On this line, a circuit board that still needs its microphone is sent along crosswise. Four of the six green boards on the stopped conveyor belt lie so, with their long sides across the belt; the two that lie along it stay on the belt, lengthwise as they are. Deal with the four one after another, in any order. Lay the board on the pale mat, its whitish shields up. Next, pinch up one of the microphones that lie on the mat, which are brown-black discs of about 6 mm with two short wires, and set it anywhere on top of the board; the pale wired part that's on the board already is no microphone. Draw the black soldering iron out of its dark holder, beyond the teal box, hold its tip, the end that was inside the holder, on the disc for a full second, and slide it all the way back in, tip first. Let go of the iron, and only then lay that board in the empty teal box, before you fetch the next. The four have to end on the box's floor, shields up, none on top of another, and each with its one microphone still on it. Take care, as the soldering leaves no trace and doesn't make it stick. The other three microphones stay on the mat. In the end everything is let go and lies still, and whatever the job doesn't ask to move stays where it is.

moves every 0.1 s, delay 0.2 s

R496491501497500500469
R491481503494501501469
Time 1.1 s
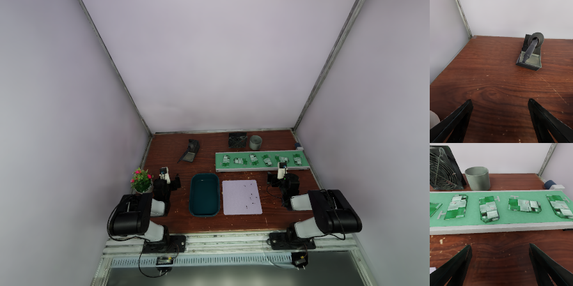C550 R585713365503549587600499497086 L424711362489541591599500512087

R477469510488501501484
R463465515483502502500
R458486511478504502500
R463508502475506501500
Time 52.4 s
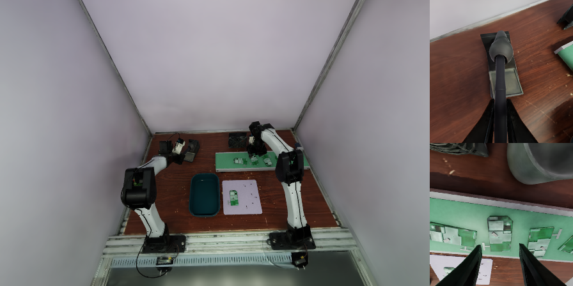C550 R557711393500600502599500516055 L441707396528573562591501458016

hold
hold
hold
hold
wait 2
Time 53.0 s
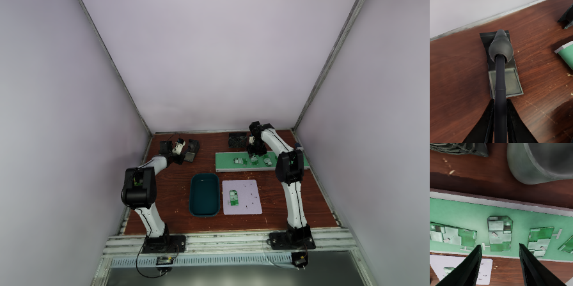C550 R557711393500600502599500516055 L441708396528574562591501458016

L501499500500501500534
L501499500500501500534
L501500500500501499527
L500505496
L500508493497500500500
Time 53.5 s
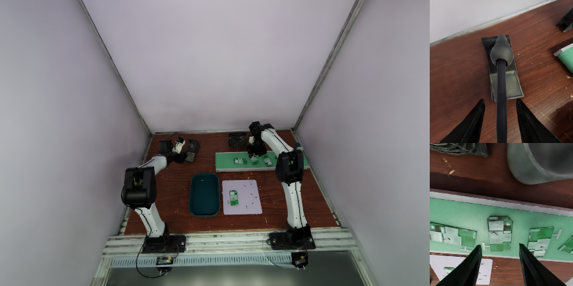C550 R557711393500600502599500516055 L441706398528572564591502458049

L499508493497500500500
L499508494497500500500
L497498488497500500500
L495488484497500500500
L499471471496499501500
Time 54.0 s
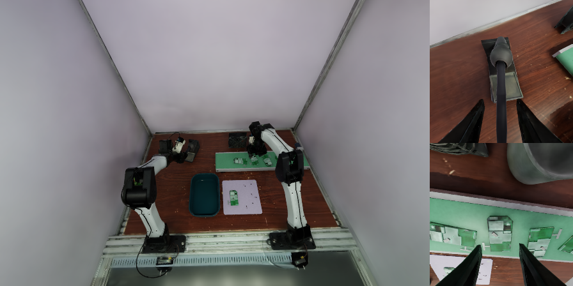C550 R557711393500600502599500516055 L441706397529572563591501457050

L503452463497498501500
L515456461497496501500
L525474463494494502500
L533498463490493502500
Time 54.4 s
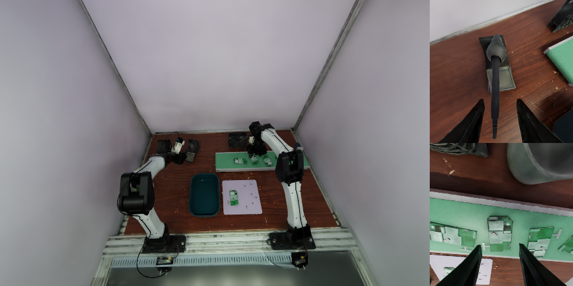C550 R557711393500600502599500516055 L443695390529572563590501457050

L519510472489492502500
L514507475490490502500
L515499477493489502500
L524496474494489502500
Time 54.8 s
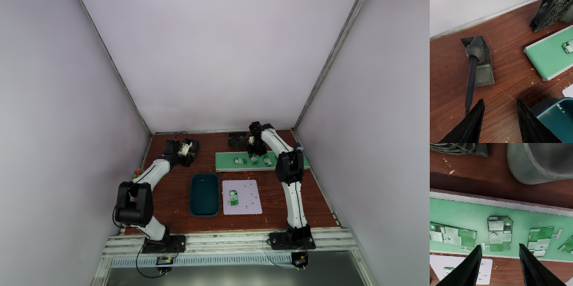C550 R557711393500600502599500516055 L455696381528578556591498458050

L519495478496491501500
L516496479495490502500
L515498478494488502500
L521497475493488503500
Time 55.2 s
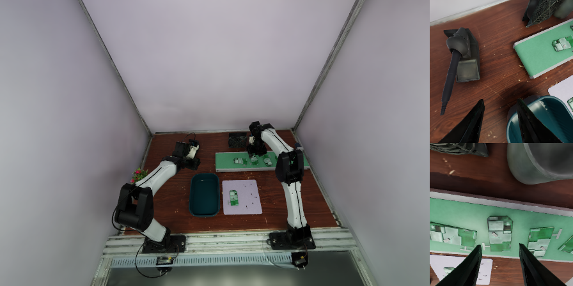C550 R557711393500600502599500516055 L465695375526581553592496461050

L517494480496490502500
L515491483497489502500
L516488485497488502500
L523487482497488502500
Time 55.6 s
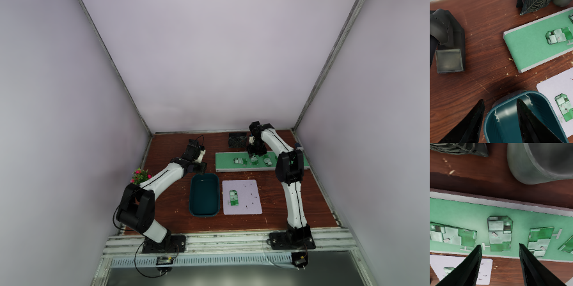C550 R557711393500600502599500516055 L474698367522586547594495465050

L518489486498490502500
L515495485496489503500
L515500484494488504500
L523500480494488504500
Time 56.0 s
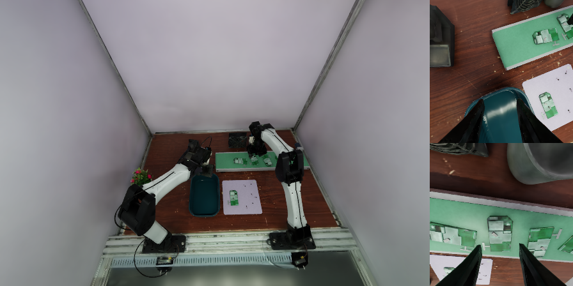C550 R557711393500600502599500516055 L484695361520587545595494469050

L517499484495490503500
L515499484495489504500
L515499485495488504500
L523499481495488505500
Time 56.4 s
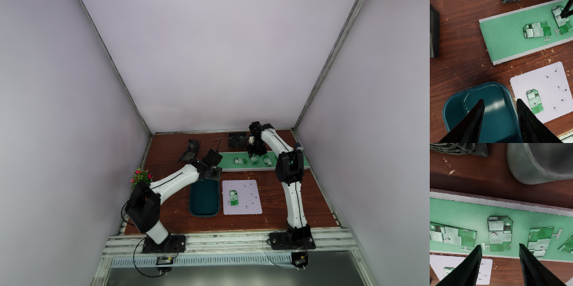C550 R557711393500600502599500516055 L494696355518590540596493474050

L516499484496491504500
L514500484496490504500
L514501483495489505500
L522501480495488505500
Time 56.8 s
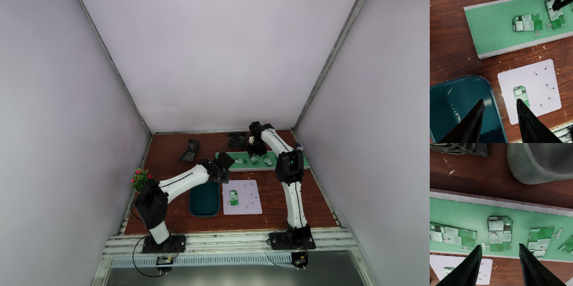C550 R557711393500600502599500516055 L503696349515592536597492478050

L515501483496491505500
L511507483495490505500
L509513483494489506500
L516518480494488506500
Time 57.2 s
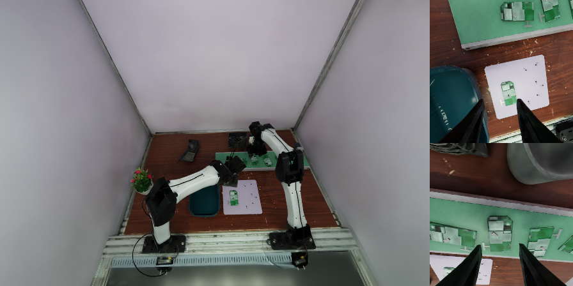C550 R557711393500600502599500516055 L513697343513594531598492483050

L515527477493489506500
L509530478493490505500
L502529484494490505500
L500524489495491504500
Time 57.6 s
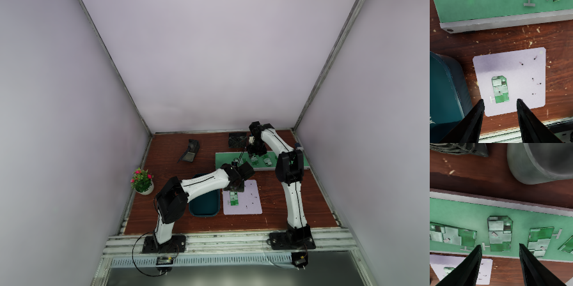C550 R557711393500600502599500516055 L520705336508597525599494490050

L499523492496492503500
L498521492497493503500
L497519493498495503500
L495517493498495504500
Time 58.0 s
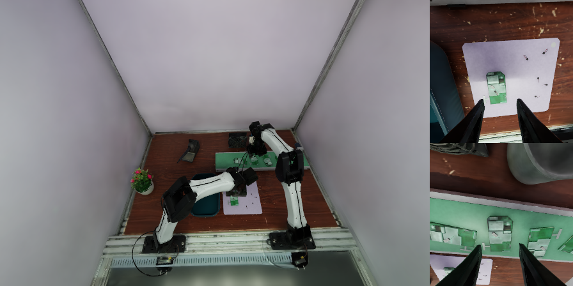C550 R557711393500600502599500516055 L522711334506598521600495497050

L494516494498496504500
L493515495498496504500
L493515495499497504500
L493515495499497504500
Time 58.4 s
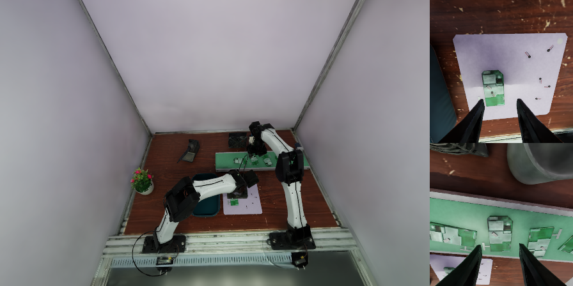C550 R557711393500600502599500516055 L523715332506598519600494500050

L493514495499497505500
L492511496499497505500
L492508497499498505500
L491505498500498504500
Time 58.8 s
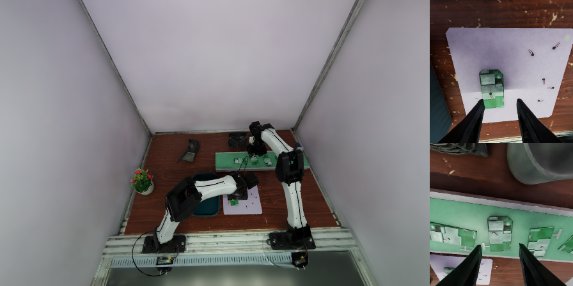C550 R557711393500600502599500516055 L523717331505598518600494501050

L491505499500498504500
L491505499500498504500
L491504499500498504500
L491504499500498504500
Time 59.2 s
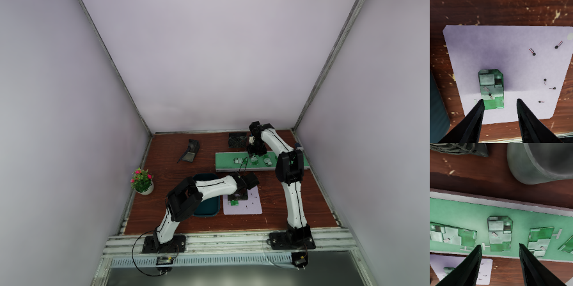C550 R557711393500600502599500516055 L523718331506598518600494501050

L492503499500499504500
L494503500500499504500
L495502500
L497501501
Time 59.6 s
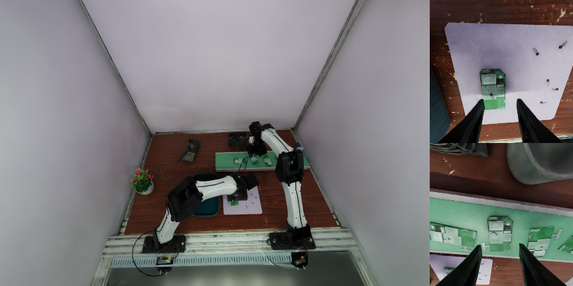C550 R557711393500600502599500516055 L522718331504598517600496502050

L500498501
L502497501
L502497501
L503497501
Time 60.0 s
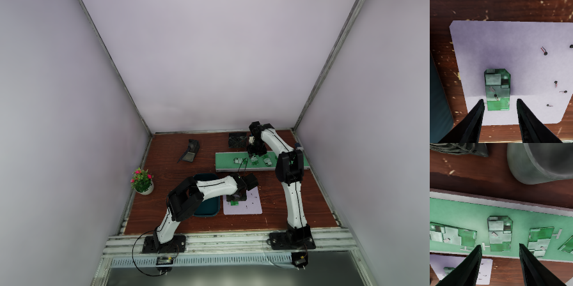C550 R557711393500600502599500516055 L521719331501599517600499503050

L503497501
L503497501
L503498501
L502498501
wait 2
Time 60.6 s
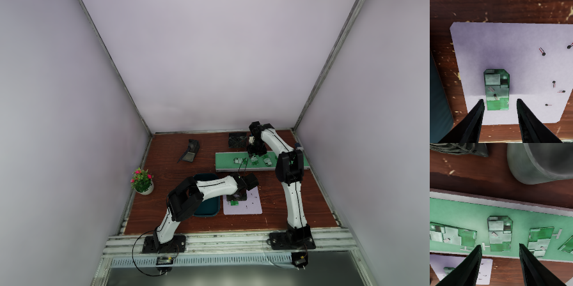C550 R557711393500600502599500516055 L521719331501598517600498503050

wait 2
L498505500499500500506
L497508499498500501506
L497509499
L496512499497500502500
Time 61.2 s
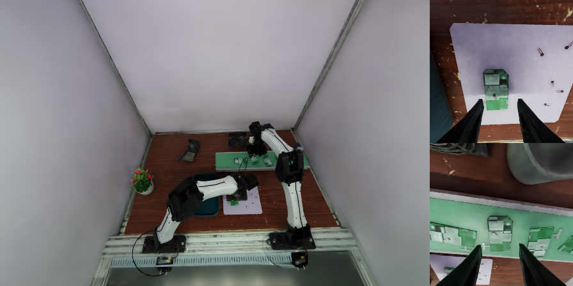C550 R557711393500600502599500516055 L521719331502598518600498503055

L495513498496500503500
L495513498496500502500
L497511498497500502500
L497509498497500501500
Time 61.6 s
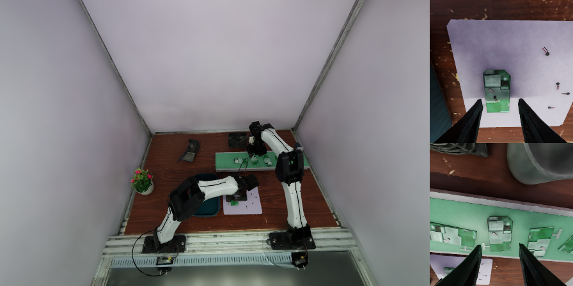C550 R557711393500600502599500516055 L521721331499599516600500503055

L497509498497500501500
L497508498497500501500
L497507498
L497506499
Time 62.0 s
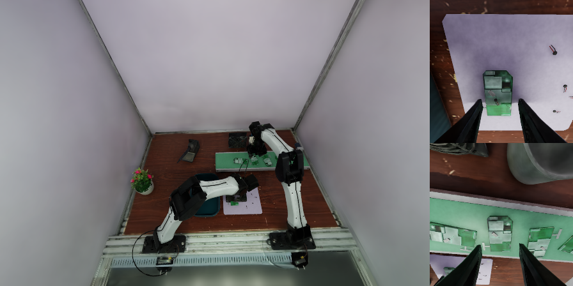C550 R557711393500600502599500516055 L521723330498599516600501503055

L498505499
L498505499
L498505499
L498504499
L498503500
L498502500
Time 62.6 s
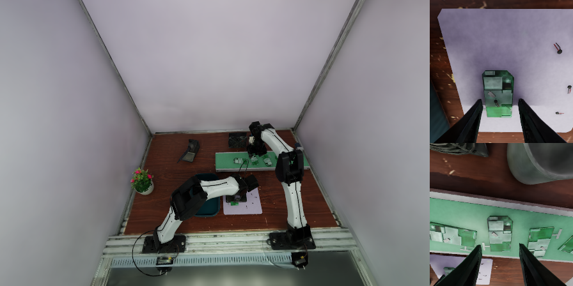C550 R557711393500600502599500516055 L520724330498599514600502503055

L498502500
L499502499
L499502499
L499502499
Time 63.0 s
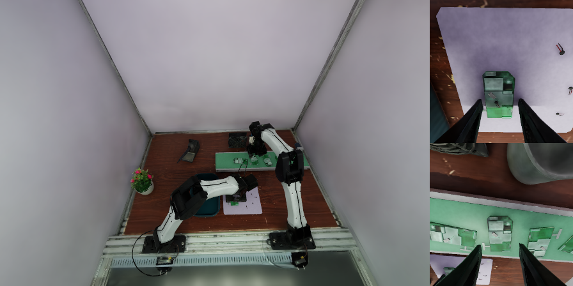C550 R557711393500600502599500516055 L520724330498599513600501503055

hold
hold
hold
hold
L500500500500501500495
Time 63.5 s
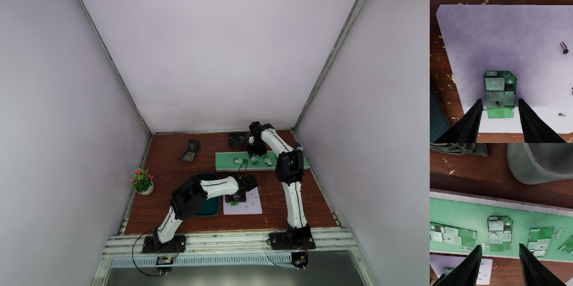C550 R557711393500600502599500516055 L520724330498599513600502503055

L500500500500501500495
L500500500500500500495
L499500500500500501495
L499500500500500501495
L499500500500500501495
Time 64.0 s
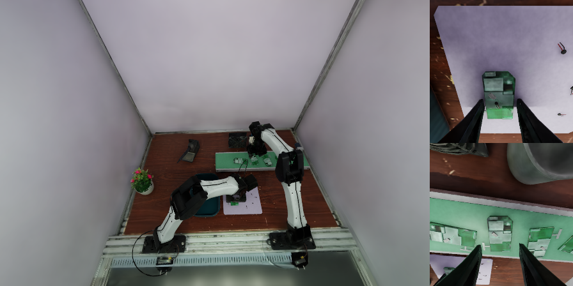C550 R557711393500600502599500516055 L520724330498599513600501502048

L499500500500500501495
L499500500500500501495
L499500500500500501495
L499499500500500501495
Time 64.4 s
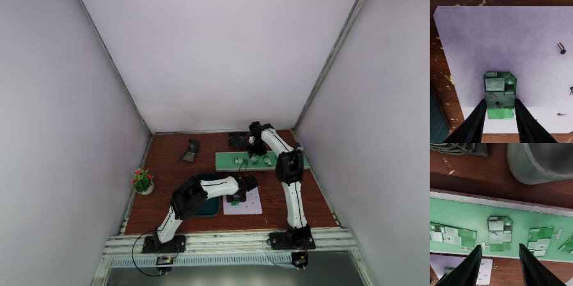C550 R557711393500600502599500516055 L520724330499599513600501502043

L499500500500500501508
L499491500
L499482500
L500463500
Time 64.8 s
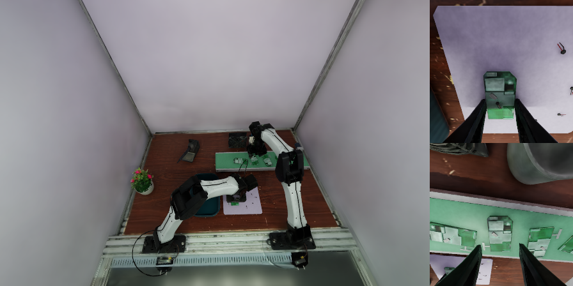C550 R557711393500600502599500516055 L520724330498599513600502502043

L503446502
L498433504502500497500
L490426504502500497500
L474437506502500497500
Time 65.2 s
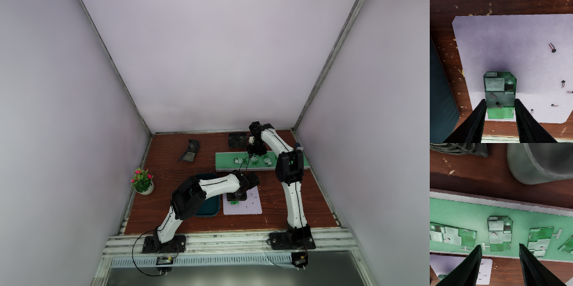C550 R557711393500600502599500516055 L521715330495599512600505502043

L463449511502499497500
L459465512502499497500
L457478512
L458485512501501497500
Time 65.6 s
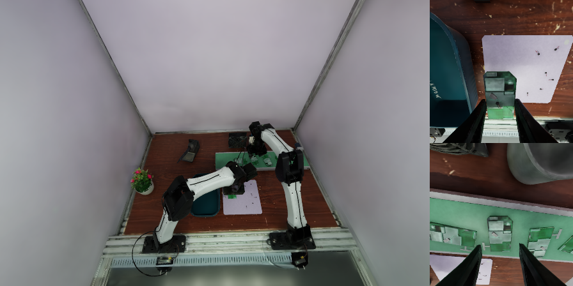C550 R557711393500600502599500516055 L511701333495599512600504504043

L462487512502502496500
L465486515503502494500
L467485516504502493500
L470486515504502493500
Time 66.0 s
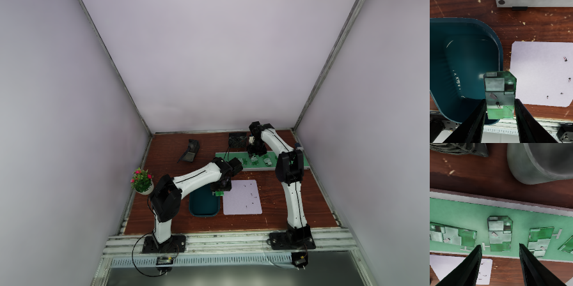C550 R557711393500600502599500516055 L496701336491599509600508505043

L469491515505503493500
L473496514505503493500
L476498513505503493500
L484497513505503492500
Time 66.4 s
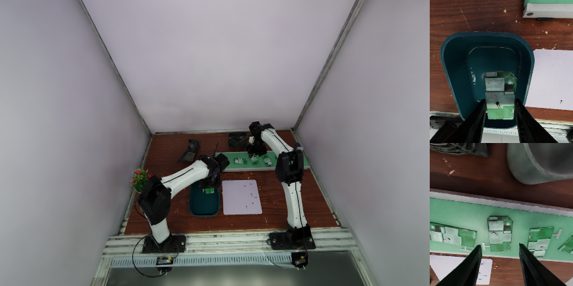C550 R557711393500600502599500516055 L482702339491599508600508506043

L491497512506503492500
L496497511506503492500
L498497510506502493500
L499496509506501493500
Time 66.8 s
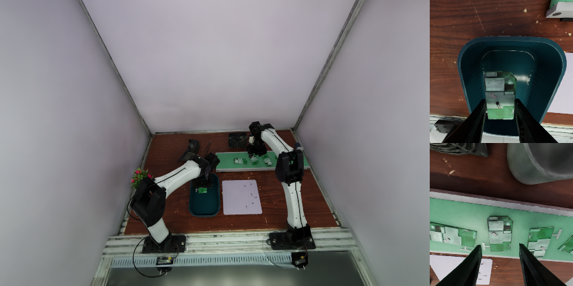C550 R557711393500600502599500516055 L475705341492599507600508505043

L500495509506501493500
L500494508506501493500
L500494508506501493500
L500494508506500493500
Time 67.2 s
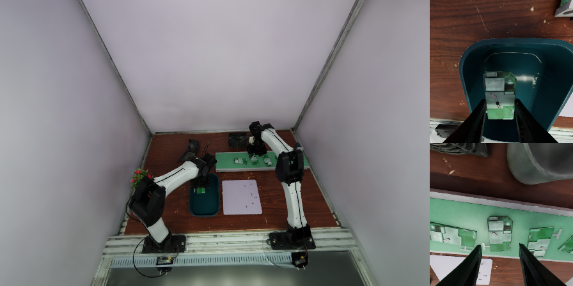C550 R557711393500600502599500516055 L473707342493599507600507504043

L501493508506500494500
L504491508506500494500
L505489507506500494500
L505489506506500494500
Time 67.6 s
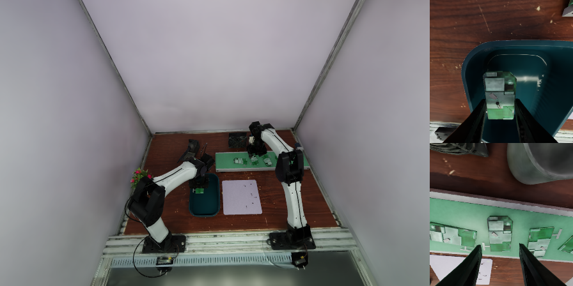C550 R557711393500600502599500516055 L471709342493600507600507504043

L505489506505500494500
L505489506505500494500
L505490505505500495500
L504494503503500497500
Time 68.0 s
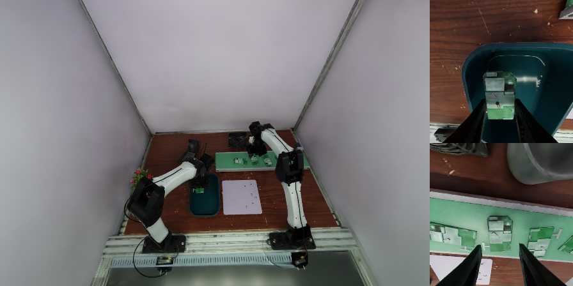C550 R557711393500600502599500516055 L472707343495599509600504504043

L502498501
hold
hold
hold
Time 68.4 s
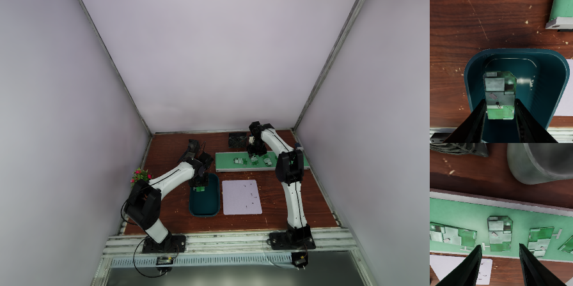C550 R557711393500600502599500516055 L473706344498599512600501504043

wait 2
L499509499
L499517499499501500500
L498527499
L499530501500502500500
L500526504
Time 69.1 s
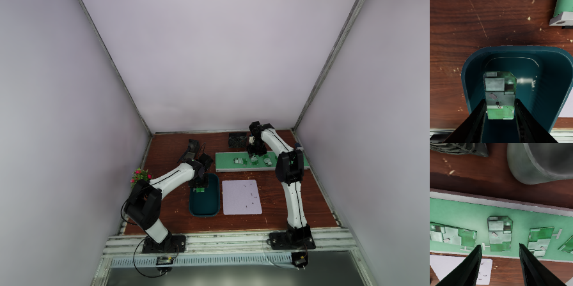C550 R557711393500600502599500516055 L472709342498599511600502503043

L502524505
L503520506
L502519505
L501517503
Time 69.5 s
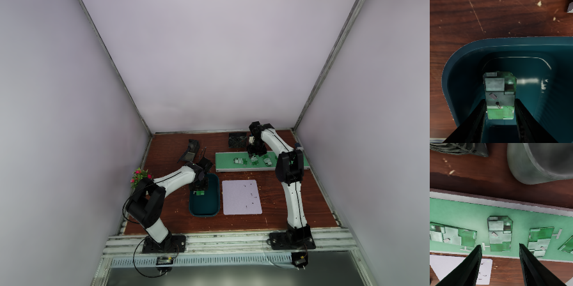C550 R557711393500600502599500516055 L472716342498599512600501502043

L500515503
L500514502
L500515502
L499514501
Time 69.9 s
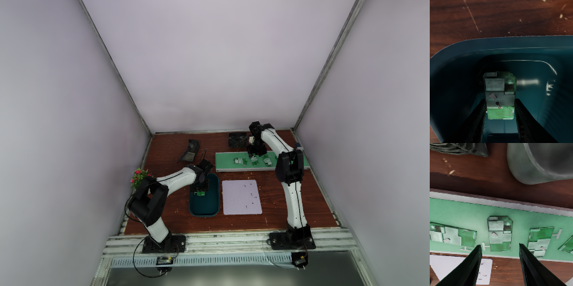C550 R557711393500600502599500516055 L472719343499599513600501502043

L499513501
L499511501
L499509501
L499508500
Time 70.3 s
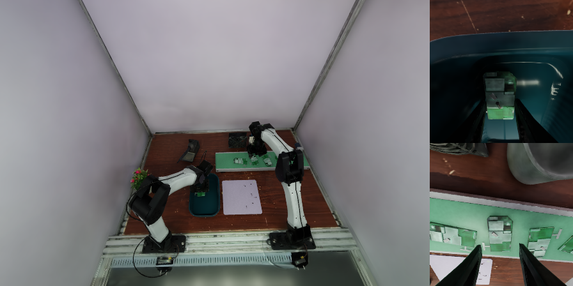C550 R557711393500600502599500516055 L472722343499599513600501502043

L498507500
L498507500
L498506499
L498507499
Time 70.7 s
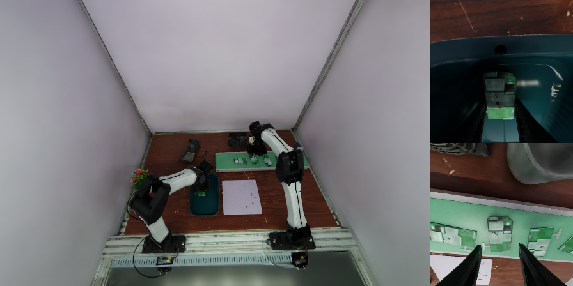C550 R557711393500600502599500516055 L472722343500599513600500502043

L498505499
L499503500
hold
hold
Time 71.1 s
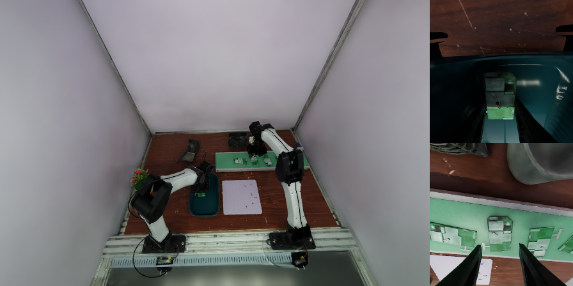C550 R557711393500600502599500516055 L472724343498599512600501502043

hold
L500500500500500501514
hold
R499506500 L500492500500500501496
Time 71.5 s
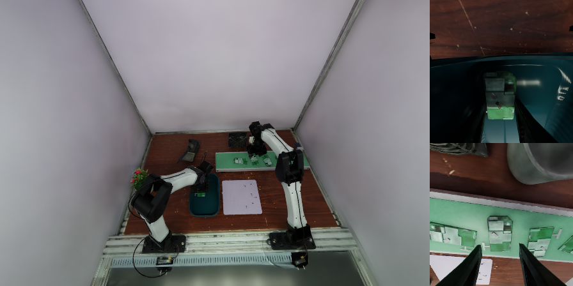C550 R557711393500600502599500516055 L472724343498599512600501502048

R499511500499500500500 L500485500500500500491
R500514499 L501470500
R500515499 L503457501
R500515499 L504453502
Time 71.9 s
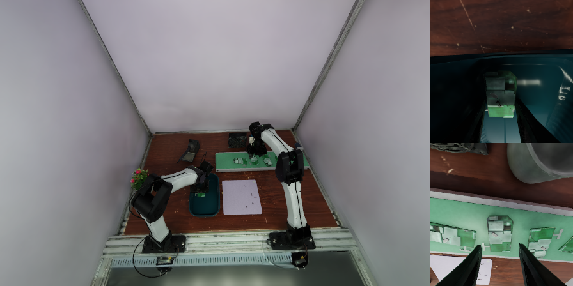C550 R557712393500600501599500516055 L472723343497599510600503502047

R499512500 L505455499
R499510500 L504463495
R499510500 L503469493
R500510499 L503471493
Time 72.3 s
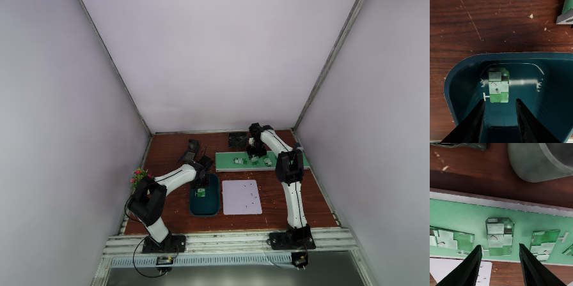C550 R557714393500600501599500516055 L473712345498599512600501502047

R500510499 L503473495
R500509499 L503474496
R500509498 L504476497
R500509498 L504477497
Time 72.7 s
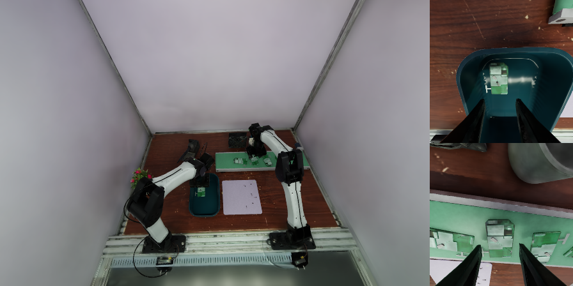C550 R557714393500600502599500516055 L473707344497599510600503501047

R500509498 L504477497
R500508499 L504479498502499499500
R500507500 L504481499503499499500
R500507499 L503484499503499498500
